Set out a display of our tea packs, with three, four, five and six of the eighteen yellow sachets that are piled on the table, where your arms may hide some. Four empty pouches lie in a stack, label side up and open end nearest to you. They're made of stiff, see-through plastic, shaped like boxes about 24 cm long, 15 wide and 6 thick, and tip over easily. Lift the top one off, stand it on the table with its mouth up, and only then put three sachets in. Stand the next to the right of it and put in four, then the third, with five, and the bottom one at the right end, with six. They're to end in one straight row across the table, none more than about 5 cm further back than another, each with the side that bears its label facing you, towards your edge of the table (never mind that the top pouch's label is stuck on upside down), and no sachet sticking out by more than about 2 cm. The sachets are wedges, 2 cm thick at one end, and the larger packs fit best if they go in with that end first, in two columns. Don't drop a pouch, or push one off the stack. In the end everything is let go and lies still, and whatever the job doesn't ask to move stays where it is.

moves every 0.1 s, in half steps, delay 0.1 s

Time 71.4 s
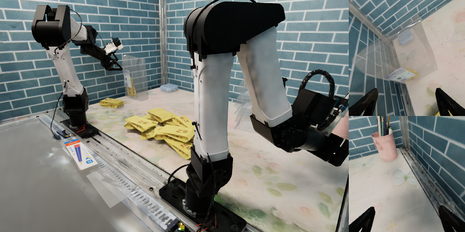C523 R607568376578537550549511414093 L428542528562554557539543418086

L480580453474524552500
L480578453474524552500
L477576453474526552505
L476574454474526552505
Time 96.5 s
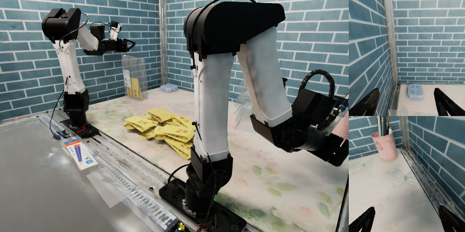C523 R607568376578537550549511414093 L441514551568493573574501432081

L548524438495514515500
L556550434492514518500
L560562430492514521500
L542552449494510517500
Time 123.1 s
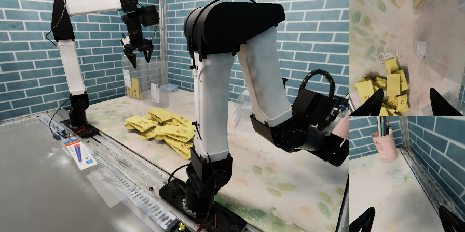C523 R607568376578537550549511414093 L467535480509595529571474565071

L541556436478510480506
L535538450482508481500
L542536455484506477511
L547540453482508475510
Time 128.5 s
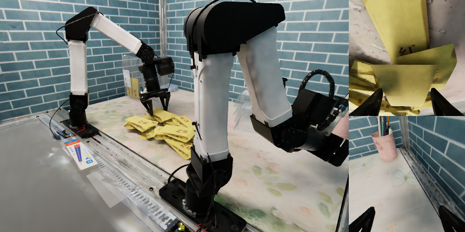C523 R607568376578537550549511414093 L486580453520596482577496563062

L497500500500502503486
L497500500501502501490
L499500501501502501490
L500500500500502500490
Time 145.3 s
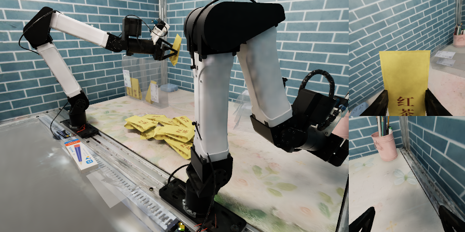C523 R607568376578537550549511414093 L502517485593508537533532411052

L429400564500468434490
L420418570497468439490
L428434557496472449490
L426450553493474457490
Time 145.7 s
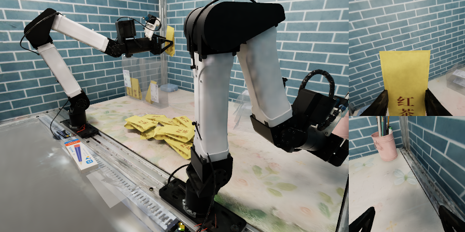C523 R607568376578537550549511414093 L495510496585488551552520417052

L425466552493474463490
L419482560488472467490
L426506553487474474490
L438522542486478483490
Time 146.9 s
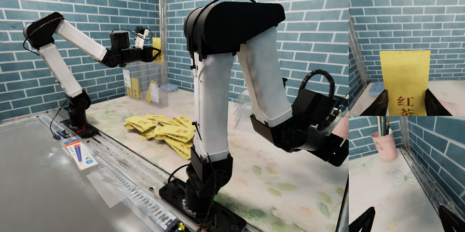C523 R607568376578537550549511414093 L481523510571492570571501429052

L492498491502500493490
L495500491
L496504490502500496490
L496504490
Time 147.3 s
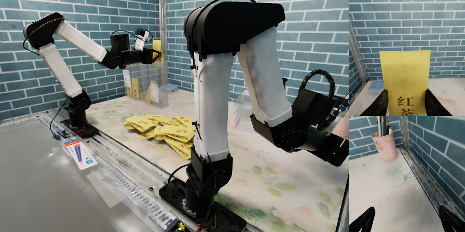C523 R607568376578537550549511414093 L481525509571494570570501429052

L493498493503500494490
L492496494503498494490
L493488496504498493490
L493488496504498493490
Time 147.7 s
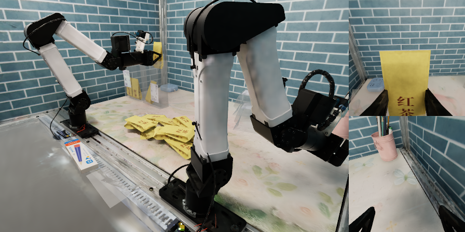C523 R607568376578537550549511414093 L481527508572496570570501428052

L493488496504498493490
L492488497504498493490
L492486497504498493490
L494486497504500493490
L496486498503500494490
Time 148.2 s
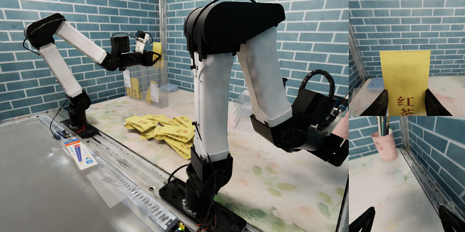C523 R607568376578537550549511414093 L481527508571494570570500429052

L496488498
L497492497
L499494499
hold
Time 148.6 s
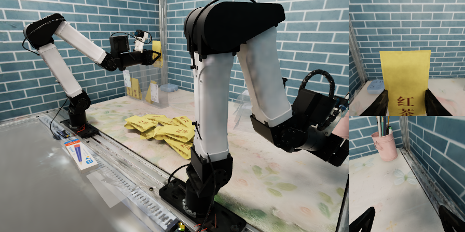C523 R607568376578537550549511414093 L480525508571492570570500429052

hold
hold
L500502500499500501530
L500502500499500501530
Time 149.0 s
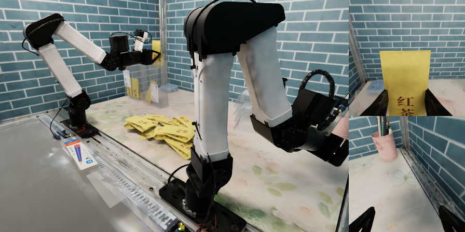C523 R607568376578537550549511414093 L480525507571492570570500429056

L500502500500500500521
hold
L501504501
L501504501
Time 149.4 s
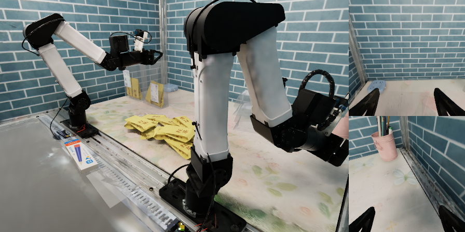C523 R607568376578537550549511414093 L480525507571491570570500429081

L493486493
L488466484500500503500
L500462467500508514500
L517462457501514524500
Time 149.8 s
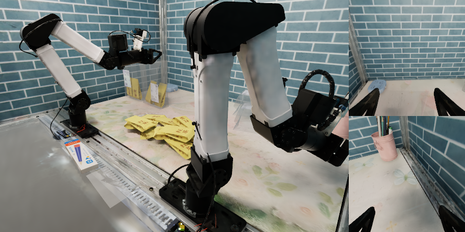C523 R607568376578537550549511414093 L479521505572492569570500428081

L538488450500522538500
L550520448500526550500
L554544444500530555500
L554550441501534557500
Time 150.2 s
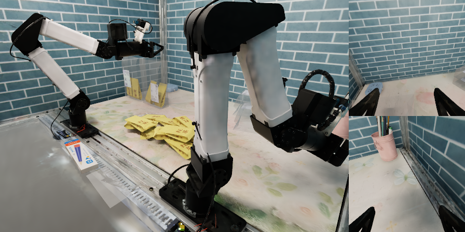C523 R607568376578537550549511414093 L484517499578500562562509422081

L551550438501534557500
L551552438503536555500
L549554435503536555500
L544556436503536555500
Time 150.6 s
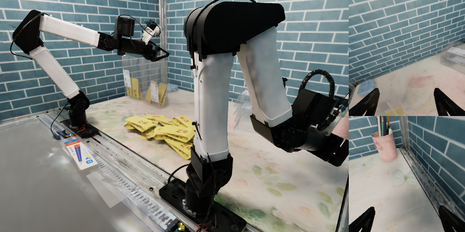C523 R607568376578537550549511414093 L492522489585520549545522413081

L540556435501536554505
L537554435501536554505
L534558434500536552500
L533558433501536551500
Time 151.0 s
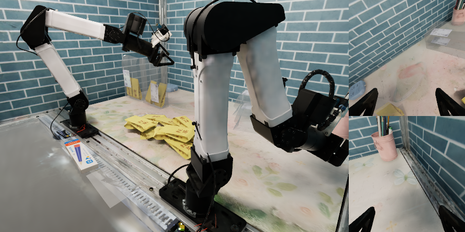C523 R607568376578537550549511414093 L500529479584543532520531407086

L530562433500536552500
L527562433499538551500
L523562434499538551500
L519564433497538549500
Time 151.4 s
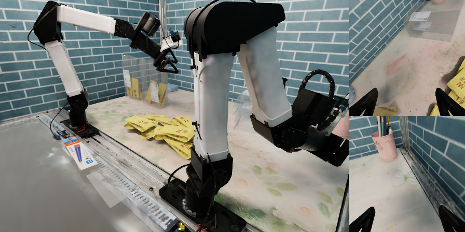C523 R607568376578537550549511414093 L505536471578560520499533405086

L515566431497538549505
L513566430497540549505
L510566430496540548500
L509564431496542548500
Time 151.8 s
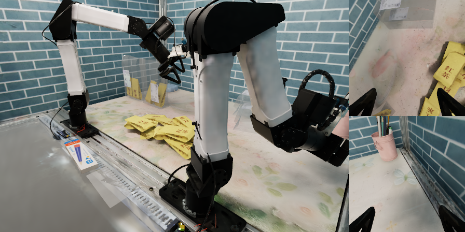C523 R607568376578537550549511414093 L510545461565576507475529407090

L505566429496542548500
L503564431496542548500
L499566429496542548500
L496566429496544548500
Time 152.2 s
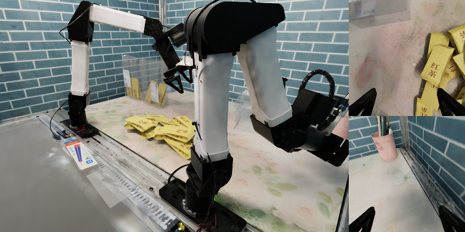C523 R607568376578537550549511414093 L515553452548588495453521414090

L491568429496544548500
L486570430497544549500
L481576433496542551500
L478580439496540551500
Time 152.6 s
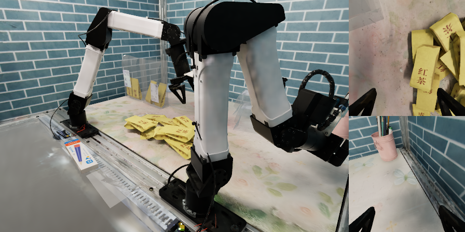C523 R607568376578537550549511414093 L519562442528595488434510425090

L470562457495530541500
L465558469495522535500
L467550479495516530500
L476548481495512527500
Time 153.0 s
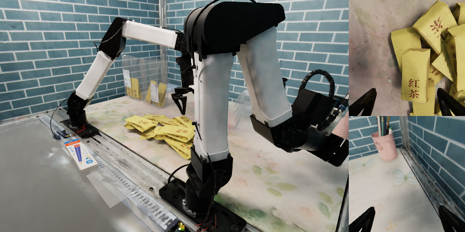C523 R607568376578537550549511414093 L518572436511598485424499435090

L479542481495510524500
L478540485495508521500
L476532487494506520500
L479530490495506518500
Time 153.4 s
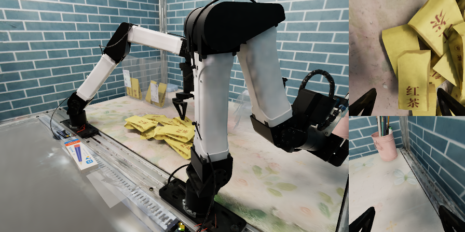C523 R607568376578537550549511414093 L518577435505599485423494437090

L481532488495506518500
L479528490494504517500
L479526490494504517500
L479526490494504517500
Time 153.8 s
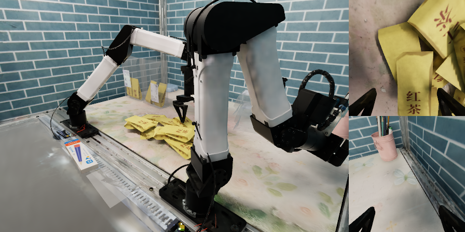C523 R607568376578537550549511414093 L518580435502599485423492437090

L479530490494504517500
L479526490494504517500
L479520490495504515500
L479514490495504513500
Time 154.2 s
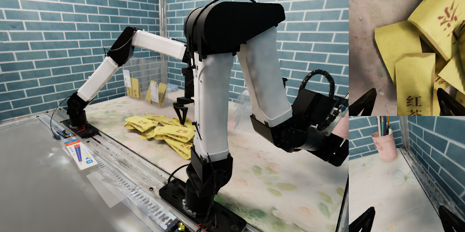C523 R607568376578537550549511414093 L518582435500599485423491437090

L479512490495504513500
L479512490495504513500
L479512490495504513500
L480510491495504513500
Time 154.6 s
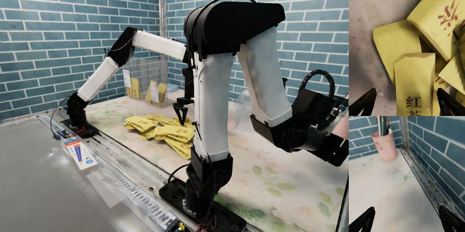C523 R607568376578537550549511414093 L518583435499599485422490438090

L485508492497502508500
L493502496
L496498498
hold
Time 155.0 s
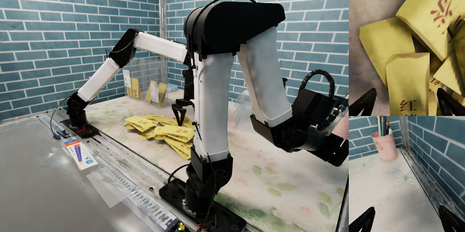C523 R607568376578537550549511414093 L516584434494598483422485439090

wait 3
L501502501
L501506501
L501504501500500500460
L501504501500500500460
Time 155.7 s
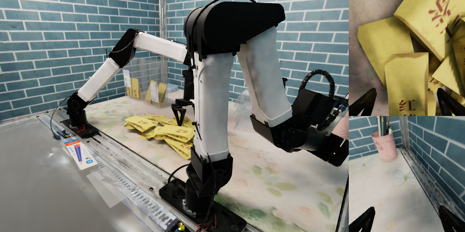C523 R607568376578537550549511414093 L515584434494598483422485439081

L501504501500500500468
L501504501500500500485
L501504501500500500487
L501504501500500500489
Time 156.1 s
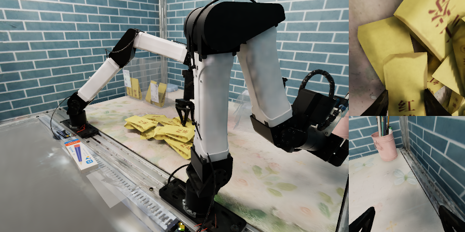C523 R607568376578537550549511414093 L515584434494598483422485439051

L501504501500500500490
L501504501500500500490
L501482501500500494490
L501460501500500489490
L504426510498494477490
L505392520498490466490
L509366536496484452490
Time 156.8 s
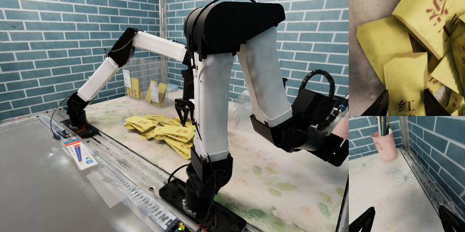C523 R607568376578537550549511414093 L515582434496598483422486439051

L517356550496476443490
L515368560495472442490
L517382561495470442490
L515394560493470443490
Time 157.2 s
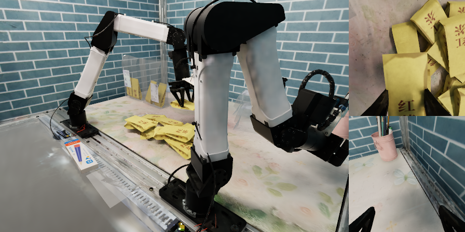C523 R607568376578537550549511414093 L513563442523596482428504431051

L515396557493470440490
L515394557493470438490
L514390558493472435490
L515388560493472435490
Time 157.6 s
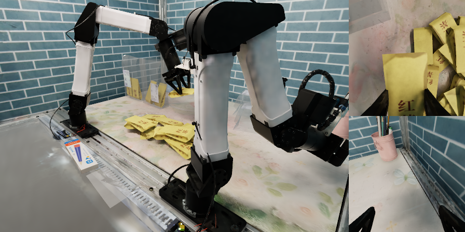C523 R607568376578537550549511414093 L512554450543589484439515422050

L515386560495472433490
L514388558495474433490
L511388558496474432490
L510386560498474431490
